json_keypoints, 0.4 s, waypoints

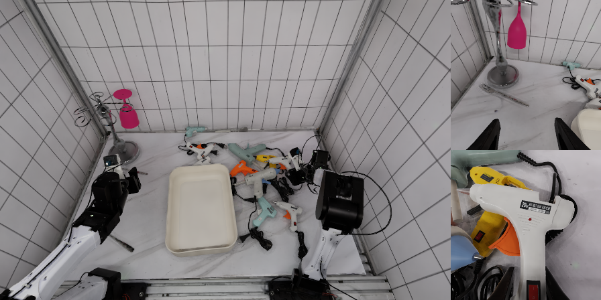R 456 -355 27, 60 32 -73, 39 -92 -8, 29. L 344 288 214, 93 15 -33, 17 -98 4, 60. Camera -134 -61 891, 65 0 -76, -1 -100 -1
{"right": {"points": [384.3, -393.5, 115.3, 446.5, -332.4, 29.2, 465.6, -377.6, 25.0]}, "left": {"points": [232.2, 270.2, 254.4, 350.8, 248.2, 216.2, 337.2, 327.1, 212.6]}}

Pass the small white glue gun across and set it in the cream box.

{"right": {"points": [371.3, -390.9, 193.6, 441.9, -343.8, 108.2, 449.9, -362.1, 107.0]}, "left": {"points": [215.8, 263.2, 265.6, 328.7, 225.1, 222.9, 326.4, 305.5, 220.9]}}
